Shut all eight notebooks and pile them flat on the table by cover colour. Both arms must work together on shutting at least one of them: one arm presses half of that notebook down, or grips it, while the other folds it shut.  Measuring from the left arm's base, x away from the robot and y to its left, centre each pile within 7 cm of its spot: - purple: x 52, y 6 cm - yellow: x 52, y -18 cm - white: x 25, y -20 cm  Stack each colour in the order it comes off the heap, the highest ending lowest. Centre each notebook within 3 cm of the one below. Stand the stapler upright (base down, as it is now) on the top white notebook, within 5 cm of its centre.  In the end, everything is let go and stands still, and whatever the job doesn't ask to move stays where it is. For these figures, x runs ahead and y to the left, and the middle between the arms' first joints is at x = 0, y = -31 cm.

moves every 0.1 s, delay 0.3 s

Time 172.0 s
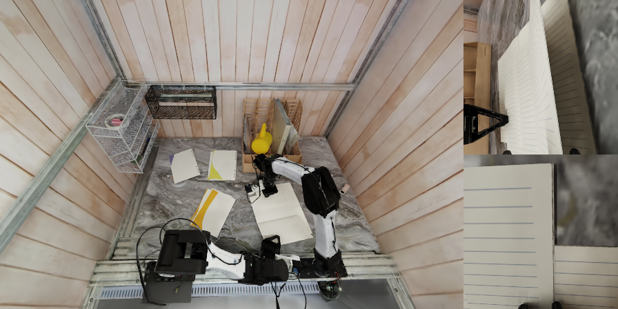C551 R547719362501599489483511598017 L550704304557545569499584445034

R504450483498519500500 L498500500498502495481
R503433480502534503500 L502498495498502496495
R501424475505545506500 L502496498499502497500
R503427468507549508500 L502495498499502497500
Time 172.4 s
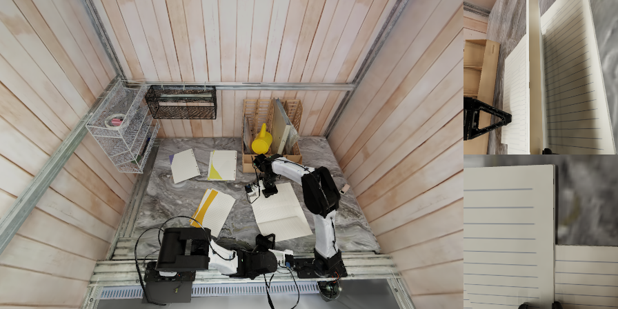C551 R547718361501599488486512598017 L547705308561540569506584446003

R506437467508550507500 L502495498499502497500
R509444467508549506500 L501490500499502497499
R510446470509549506500 L500484501499502497499
R513447472511549505500 L499479503499502497499
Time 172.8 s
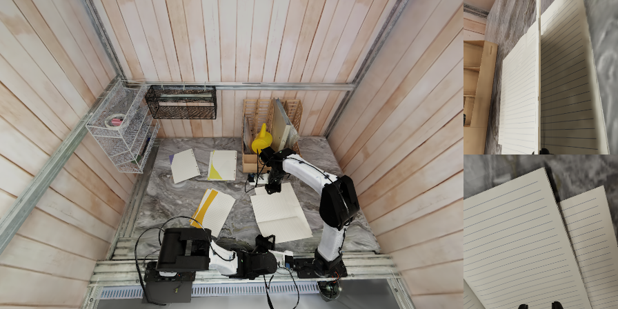C551 R547697355493600496524506597017 L547705308561540568506584446001

R517447473513550504500 L498474504499502497499
R520448474514550503500 L499476503499501496499
R522449475515550502500 L501478501499501495499
R522449478516549502500 L504481499499502494499
